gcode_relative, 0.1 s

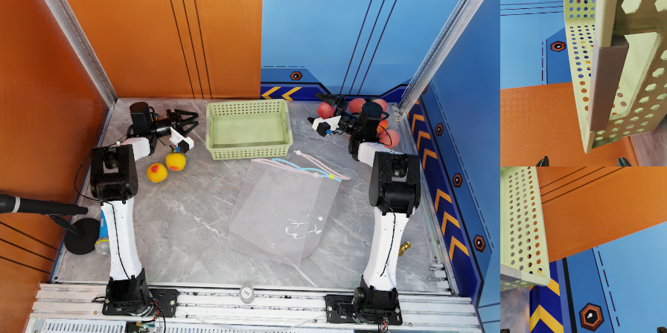R 592 -198 158, 57 82 -4, 32 -18 93, 86. L 586 216 93, 46 -88 -14, -3 14 -99, 40. Camera -99 -11 933, 51 3 -86, 3 -100 -1

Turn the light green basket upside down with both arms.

T1 G91 G1 X3.0 Y4.5 Z-5.9 A-1.7 B-2.0 C2.8 S87.4
T2 G91 G1 X0.1 Y0.0 Z-0.5 A0.0 B0.0 C0.0 S39.6
